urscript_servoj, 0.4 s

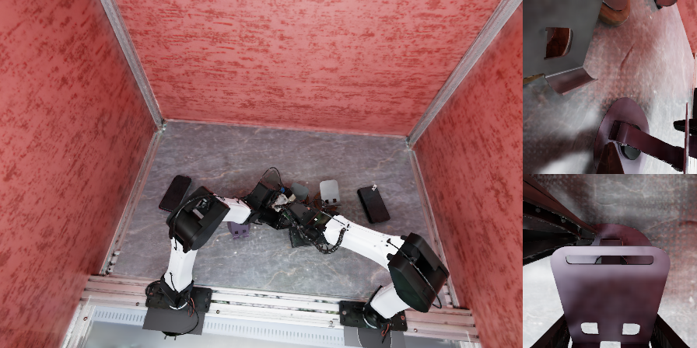R joints 50 93 57 -44 7 37, 217 -84 47, 21 4 -98, 22 -98 1, 58. L joints -37 116 55 10 42 -19, 276 -45 16, -3 -82 -57, -55 -46 70, 0. Camera -119 45 961, 54 3 -84, 8 -100 1
servoj([0.8720, 1.6189, 0.9947, -0.7686, 0.1243, 0.6414]) # right
rq_move(100) # right
servoj([-0.6412, 2.0198, 0.9555, 0.1782, 0.7417, -0.3239]) # left
rq_move(255) # left

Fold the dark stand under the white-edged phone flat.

servoj([0.8933, 1.6322, 0.8903, -0.6495, 0.1592, 0.6637]) # right
rq_move(135) # right
servoj([-0.6419, 2.0338, 0.9528, 0.1402, 0.7251, -0.3227]) # left
